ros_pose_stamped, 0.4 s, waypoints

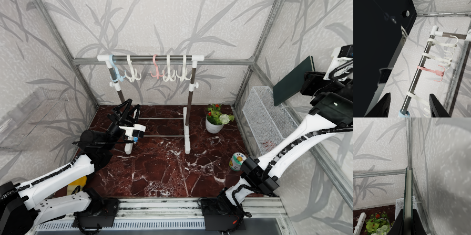R 289 -539 576, 98 -15 -12, -16 -99 -3, 10. L 268 87 454, 64 -56 53, 38 -38 -84, 49. Camera -147 -76 843, 67 -1 -74, -1 -100 1
right_pose: {position: {x: 0.2888, y: -0.5391, z: 0.5755}, orientation: {x: 0.744, y: -0.068, z: 0.664, w: 0.043}}
right_gripper: {position: 0.0098}
left_pose: {position: {x: 0.2684, y: 0.0869, z: 0.4542}, orientation: {x: -0.207, y: 0.436, z: -0.804, w: 0.347}}
left_gripper: {position: 0.0490}

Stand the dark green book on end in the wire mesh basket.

right_pose: {position: {x: 0.3060, y: -0.5385, z: 0.4423}, orientation: {x: 0.837, y: -0.069, z: 0.543, w: 0.023}}
right_gripper: {position: 0.0000}
left_pose: {position: {x: 0.2685, y: 0.0868, z: 0.4542}, orientation: {x: -0.207, y: 0.436, z: -0.804, w: 0.347}}
left_gripper: {position: 0.0502}
